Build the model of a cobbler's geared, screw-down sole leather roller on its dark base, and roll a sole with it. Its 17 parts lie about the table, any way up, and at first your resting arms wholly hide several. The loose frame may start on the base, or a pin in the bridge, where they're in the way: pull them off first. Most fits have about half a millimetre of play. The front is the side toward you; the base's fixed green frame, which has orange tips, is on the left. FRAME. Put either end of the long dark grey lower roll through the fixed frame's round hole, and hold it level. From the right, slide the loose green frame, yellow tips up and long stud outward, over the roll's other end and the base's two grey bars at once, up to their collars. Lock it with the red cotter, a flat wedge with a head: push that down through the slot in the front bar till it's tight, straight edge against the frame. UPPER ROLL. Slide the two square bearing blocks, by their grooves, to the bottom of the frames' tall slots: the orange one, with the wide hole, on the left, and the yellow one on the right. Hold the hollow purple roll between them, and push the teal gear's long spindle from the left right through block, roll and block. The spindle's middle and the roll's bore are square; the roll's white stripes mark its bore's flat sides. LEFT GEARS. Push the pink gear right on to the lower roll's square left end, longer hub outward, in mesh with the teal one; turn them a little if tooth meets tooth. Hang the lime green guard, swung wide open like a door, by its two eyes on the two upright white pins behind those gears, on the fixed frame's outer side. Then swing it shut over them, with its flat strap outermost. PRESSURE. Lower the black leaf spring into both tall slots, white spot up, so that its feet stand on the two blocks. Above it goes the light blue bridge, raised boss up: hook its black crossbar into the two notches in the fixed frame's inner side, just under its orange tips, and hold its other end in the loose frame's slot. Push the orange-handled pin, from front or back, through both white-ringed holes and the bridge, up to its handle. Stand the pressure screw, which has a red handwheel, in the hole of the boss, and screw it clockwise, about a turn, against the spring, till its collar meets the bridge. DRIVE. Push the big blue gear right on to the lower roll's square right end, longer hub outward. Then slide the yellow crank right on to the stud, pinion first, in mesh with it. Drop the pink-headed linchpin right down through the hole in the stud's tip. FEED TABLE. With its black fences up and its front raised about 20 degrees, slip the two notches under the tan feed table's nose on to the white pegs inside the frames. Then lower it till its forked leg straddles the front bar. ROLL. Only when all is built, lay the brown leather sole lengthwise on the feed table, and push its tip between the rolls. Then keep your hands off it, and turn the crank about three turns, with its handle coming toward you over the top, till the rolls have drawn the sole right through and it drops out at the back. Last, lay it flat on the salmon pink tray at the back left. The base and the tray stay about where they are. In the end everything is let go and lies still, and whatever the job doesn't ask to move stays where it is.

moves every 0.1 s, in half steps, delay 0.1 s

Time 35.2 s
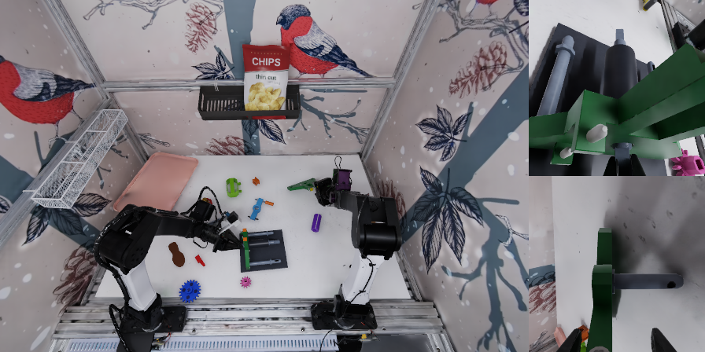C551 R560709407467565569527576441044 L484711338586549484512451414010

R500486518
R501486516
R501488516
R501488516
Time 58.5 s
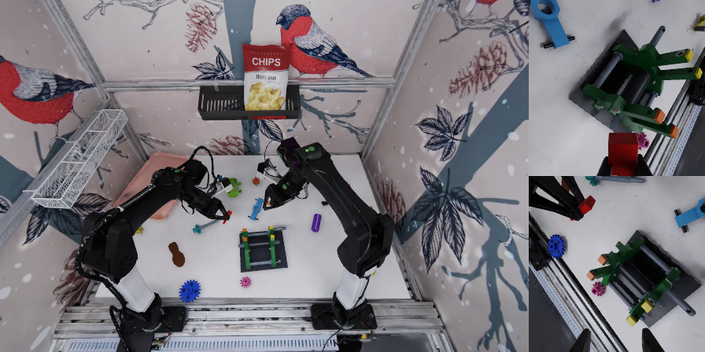C551 R505662354444582488556548568032 L474682354563577489556445438017

R469438542553444571500 L588398517557566431490
R468444540552450564500 L579404510553560433490
R465450536551456558500 L569408507552554437490
R452474522536468544500 L554422501542544445490
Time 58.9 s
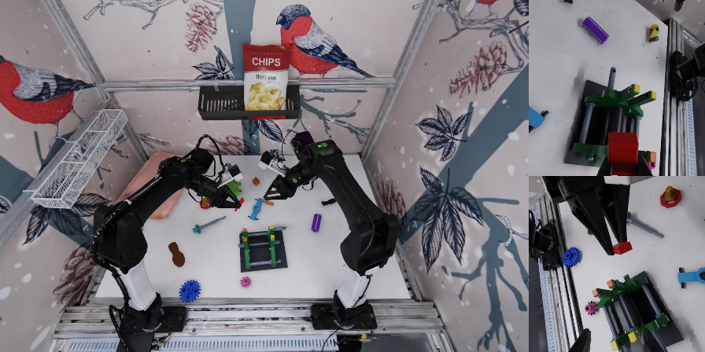C551 R504654359426566490525541587032 L485670358577562487521455413017

R442496512523478533500 L544432498535536451490
R453508507511486522500 L531452494522526462490
R464502504508490515500 L523464492512518473490
R475490505506494514500 L515474492507512479490
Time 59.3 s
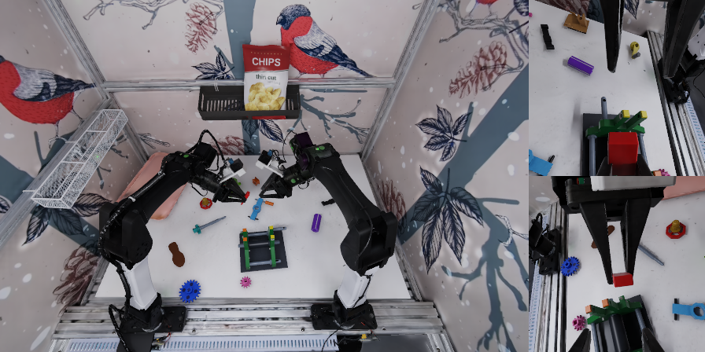C551 R500653361419558490513533593032 L489663359584552484501468405017

R480490503503494511500 L513476493503510481490
R482492500502494510500 L513478493502508483490
R483494498500494509500 L512480495502506483490
R485494499500496509500 L511482497501506485490
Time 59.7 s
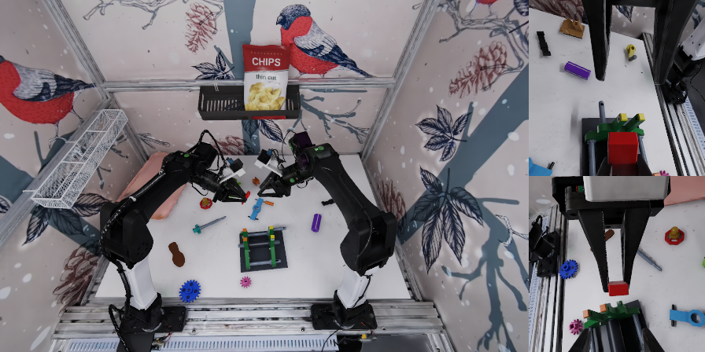C551 R498653361418557490511532594032 L490662358585549482498469405017

R488498501499496506500 L509486496501504489490
R493502501 L505492498501502494490
R497506501 L504496500
R499508502
